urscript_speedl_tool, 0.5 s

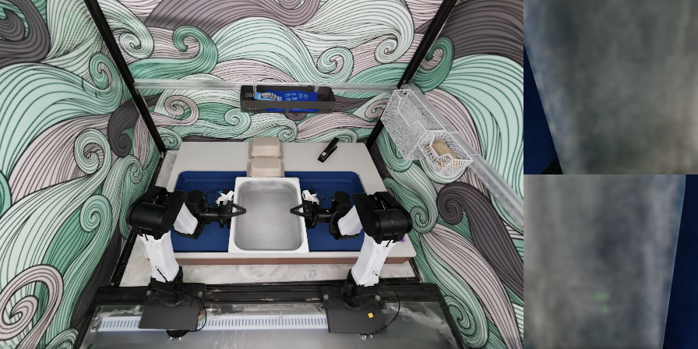R 134 733 400, -100 3 1, 3 100 -2, 61. L -58 735 398, 100 5 0, 5 -100 2, 60. Camera 857, 2 77 63, 100 -2 0

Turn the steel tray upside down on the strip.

speedl(in_tool([-0.004, -0.140, -0.003, 0.01, 0.00, -0.42]), a=5) # right
rq_move(198) # right
speedl(in_tool([-0.004, 0.142, -0.006, 0.01, 0.00, 0.43]), a=5) # left
rq_move(205) # left
